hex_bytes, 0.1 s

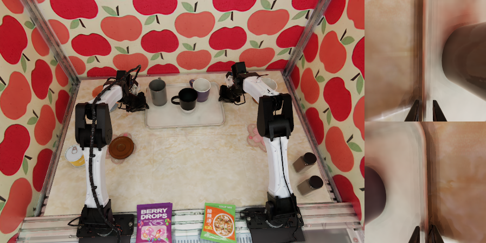R 179 873 693, -38 88 29, 92 39 3, 15. L -191 871 648, 46 85 25, 87 -49 7, 16. Camera 890, -1 84 54, 100 2 0

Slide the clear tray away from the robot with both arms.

7F68068047FA7ED80F9107FD7F4805800800800914
